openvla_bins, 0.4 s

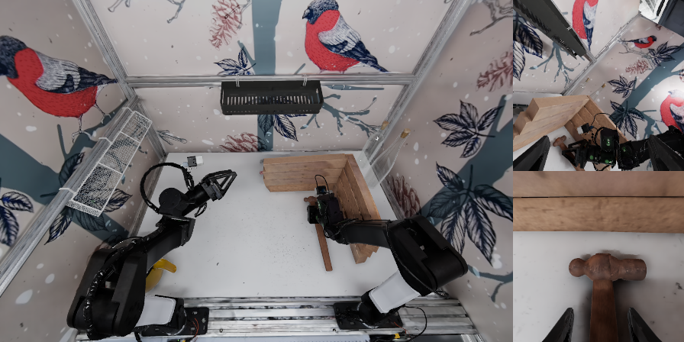R 251 162 868, -5 -12 99, 100 -3 5, 51. L -83 11 639, 82 -55 17, 25 7 -97, 94. Camera 798, -1 -64 -77

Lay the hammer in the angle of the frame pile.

123 101 96 128 128 128 140 128 128 128 128 128 128 255
